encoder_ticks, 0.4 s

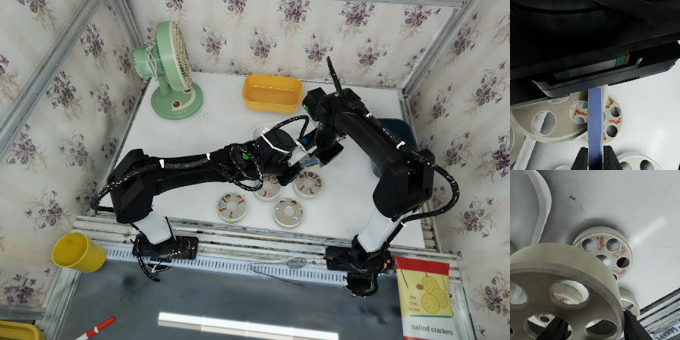R joints 27 100 90 -82 1 74, 269 -159 154, -2 -1 -100, -72 -70 2, 40. L joints -61 92 67 -16 2 0, 225 -97 176, 37 -66 -65, -87 -49 1, 10. Camera -196 8 894, 49 3 -87, 7 -100 0
2353,3191,3069,1115,2055,2891,40,1349,3090,2811,1871,2065,2046,10

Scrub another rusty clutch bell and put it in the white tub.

2353,3191,3069,1119,2057,2891,0,1346,3103,2811,1843,2067,2049,0
